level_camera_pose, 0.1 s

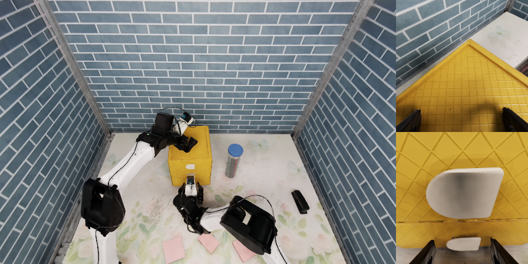R -34 839 440, -3 33 94, 100 1 3, 62. L -49 652 580, 54 60 59, 74 1 -68, 93. Camera 888, 0 73 68, 100 0 0
R491710360497533594600501503062 L488663395554560559574501432093

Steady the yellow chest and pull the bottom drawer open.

R491710362496534594600500504062 L487668393552563557574500432093
